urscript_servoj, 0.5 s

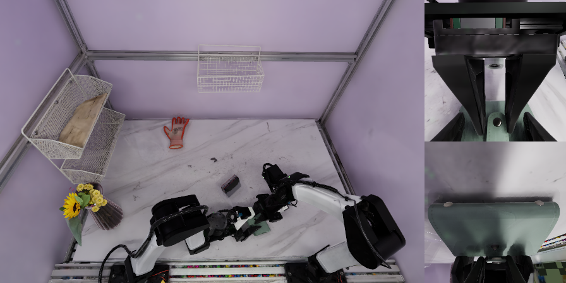R joints 26 87 48 -47 -30 98, 180 -114 52, -19 48 -86, -94 -35 1, 21. L joints -64 122 30 80 6 2, 179 -104 48, 34 -92 -21, -94 -35 0, 65. Camera -114 67 889, 63 -2 -78, -1 -100 1
servoj([0.4617, 1.5130, 0.8360, -0.8245, -0.5261, 1.7029]) # right
rq_move(200) # right
servoj([-1.1091, 2.1318, 0.5226, 1.3915, 0.1037, 0.0364]) # left
rq_move(81) # left

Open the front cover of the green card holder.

servoj([0.4537, 1.5582, 0.7595, -0.7094, -0.5321, 1.6832]) # right
rq_move(235) # right
servoj([-1.1111, 2.1426, 0.5144, 1.2801, 0.0946, 0.0452]) # left
rq_move(84) # left
